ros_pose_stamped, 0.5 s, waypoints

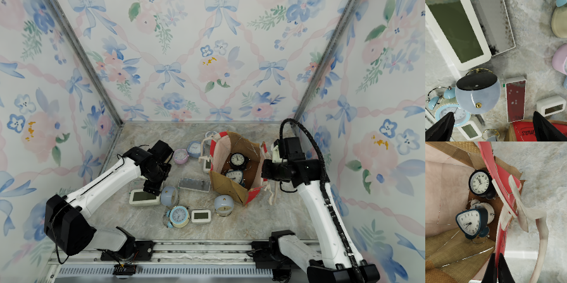R 242 -254 246, 47 18 -86, -9 -96 -26, 3. L 239 179 151, 15 -1 -99, 95 -26 15, 87. Camera -120 -42 884, 63 0 -78, 0 -100 0
right_pose: {position: {x: 0.2424, y: -0.2536, z: 0.2459}, orientation: {x: -0.962, y: 0.075, z: -0.236, w: 0.114}}
right_gripper: {position: 0.0035}
left_pose: {position: {x: 0.2390, y: 0.1795, z: 0.1506}, orientation: {x: 0.792, y: 0.606, z: 0.056, w: 0.051}}
left_gripper: {position: 0.0870}

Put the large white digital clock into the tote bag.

right_pose: {position: {x: 0.2425, y: -0.2536, z: 0.2463}, orientation: {x: -0.962, y: 0.075, z: -0.237, w: 0.114}}
right_gripper: {position: 0.0000}
left_pose: {position: {x: 0.2208, y: 0.2498, z: 0.0777}, orientation: {x: 0.682, y: 0.731, z: 0.000, w: -0.004}}
left_gripper: {position: 0.0864}
